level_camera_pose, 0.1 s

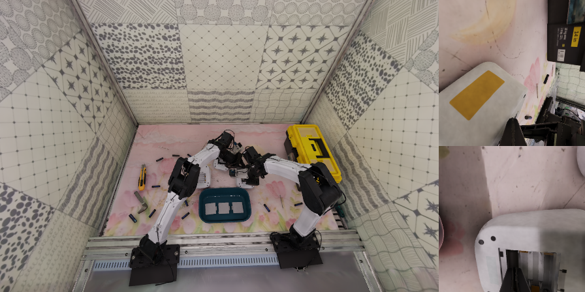R 166 862 428, -16 98 13, 7 -12 99, 4. L 152 838 493, 79 58 -20, 54 -81 -22, 0. Camera 902, 2 80 61, 100 -2 0
R541716357484598513507488599004 L538709373579558480554419478000

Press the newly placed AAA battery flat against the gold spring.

R542714356485598513506488599004 L537712374577560481557420480000
